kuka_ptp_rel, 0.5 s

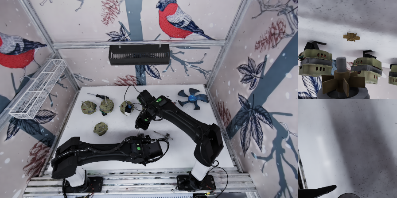R joints 42 98 91 -61 -24 -21, 246 10 205, -4 54 -84, 92 -30 -23, 8. L joints -75 100 71 -49 -49 95, 207 -4 139, 77 7 -64, -19 97 -13, 63. Camera -121 -56 880, 64 0 -77, -2 -100 -1

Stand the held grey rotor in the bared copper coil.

R: PTP_REL {A1 -6.47, A2 -5.64, A3 -6.79, A4 5.67, A5 2.48, A6 2.88}
R: GRIP(0.0)
L: PTP_REL {A1 -3.27, A2 -0.05, A3 3.70, A4 -7.16, A5 -0.15, A6 -4.60}
L: GRIP(64.2)
